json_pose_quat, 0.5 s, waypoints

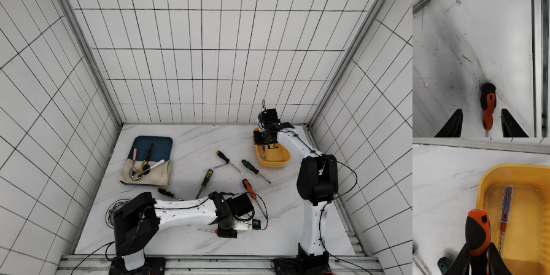R 538 -213 111, 51 6 -86, 9 -100 -2, 21. L 129 -44 61, 4 -25 -97, -99 12 -7, 47. Camera -115 53 891, 65 0 -76, 0 -100 0
{"right": {"position": [0.538, -0.213, 0.111], "rotation": [0.020, -0.963, -0.043, -0.267], "gripper": 0.021}, "left": {"position": [0.129, -0.044, 0.061], "rotation": [0.069, 0.653, -0.746, 0.108], "gripper": 0.047}}

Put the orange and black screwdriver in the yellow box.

{"right": {"position": [0.552, -0.290, 0.105], "rotation": [0.004, -0.971, 0.011, -0.238], "gripper": 0.000}, "left": {"position": [0.128, -0.041, 0.044], "rotation": [0.062, 0.655, -0.748, 0.088], "gripper": 0.046}}
